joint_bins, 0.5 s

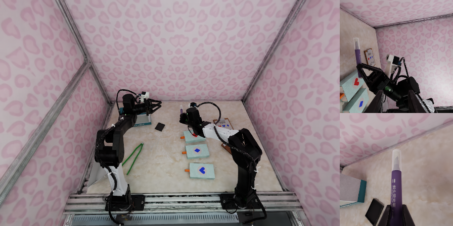R joints 32 114 76 7 7 41, 491 -24 128, 79 34 -51, 4 -86 -51, 14. L joints -2 111 77 27 70 -75, 479 126 260, 31 -95 -5, -12 -9 99, 33. Camera -112 66 893, 64 0 -77, -1 -100 0

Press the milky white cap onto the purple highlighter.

119 157 151 114 143 91 0 128 127 127 129 127 128 95
